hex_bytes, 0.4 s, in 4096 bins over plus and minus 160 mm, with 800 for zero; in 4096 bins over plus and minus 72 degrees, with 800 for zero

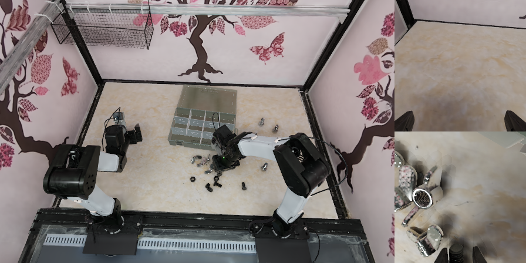R 98 878 392, -26 97 1, 91 24 34, 22. L -307 804 556, -8 39 92, 100 -1 9, 88. Camera 897, 0 83 55, 100 0 0

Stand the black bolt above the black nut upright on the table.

8037FB802800800800CF4800800800800800800000
